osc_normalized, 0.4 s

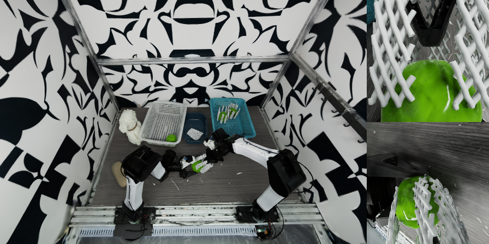R 249 -62 82, -8 55 -83, 15 -82 -56, 0. L 243 -3 25, 12 -93 -34, -99 -13 1, 65. Camera -127 63 907, 63 0 -78, -1 -100 0

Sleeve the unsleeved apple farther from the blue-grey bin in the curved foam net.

[0.024, -0.150, 0.198, 0.002, -0.005, -0.001, 1.00, 0.000, 0.000, 0.000, 0.000, 0.000, 0.000, -0.30]
